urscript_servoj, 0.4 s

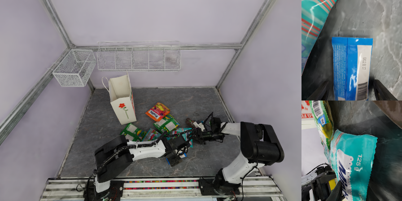R joints -9 102 43 -36 -59 -2, 258 -199 30, 9 86 -51, -12 -50 -86, 33. L joints -67 110 69 -29 3 0, 153 -86 17, 7 -34 -94, -93 -37 7, 70. Camera -47 58 792, 64 -1 -77, -2 -100 0
servoj([-0.1563, 1.7785, 0.7439, -0.6201, -1.0361, -0.0364]) # right
rq_move(169) # right
servoj([-1.1716, 1.9225, 1.2090, -0.5030, 0.0558, 0.0056]) # left
rq_move(72) # left

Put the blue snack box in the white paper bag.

servoj([-0.1804, 1.7455, 0.7741, -0.6698, -1.0127, -0.0798]) # right
rq_move(255) # right
servoj([-1.1717, 1.9256, 1.1632, -0.4434, 0.0521, -0.0009]) # left
rq_move(127) # left
